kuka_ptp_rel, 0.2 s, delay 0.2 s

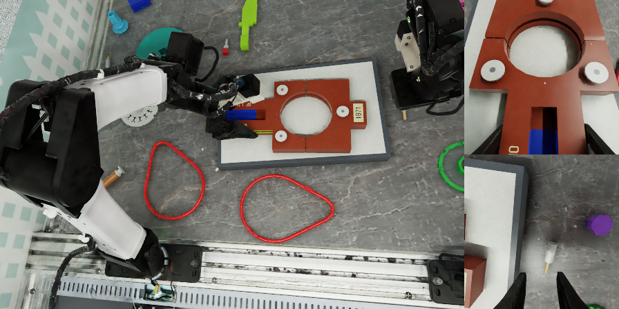R joints 20 98 62 -40 -1 7, 330 -183 64, 23 9 -97, 22 -98 -4, 32. L joints -13 106 56 -28 46 73, 301 115 47, -1 -73 -68, -100 0 2, 72. Camera -1 3 712, 31 21 -93, 7 -98 -20

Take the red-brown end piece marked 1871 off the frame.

R: PTP_REL {A1 -0.65, A2 -0.06, A3 0.11, A4 -0.43, A5 -3.41, A6 -7.27}
R: GRIP(44.3)
L: PTP_REL {A1 0.00, A2 -0.04, A3 0.00, A4 0.00, A5 -0.12, A6 0.00}
L: GRIP(30.9)
